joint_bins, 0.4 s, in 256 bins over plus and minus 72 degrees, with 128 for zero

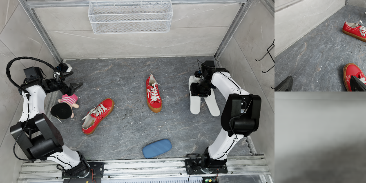R joints -4 105 79 -56 -8 0, 369 -306 85, 14 13 -98, -5 -99 -14, 40. L joints 26 94 76 -41 60 61, 400 340 231, 61 -66 -43, -76 -65 -8, 88. Camera -102 36 900, 53 -1 -85, -3 -100 -1

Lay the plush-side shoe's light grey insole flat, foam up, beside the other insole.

128 138 125 137 131 125 95 128 128 128 128 129 128 242
